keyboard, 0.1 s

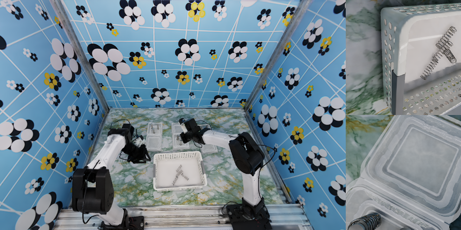R 81 821 539, -32 79 52, 85 0 52, 15. L -132 738 326, 53 84 -8, 85 -52 12, 30. Camera 878, 1 75 66, 100 -1 0

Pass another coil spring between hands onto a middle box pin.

R> x15 L> x1
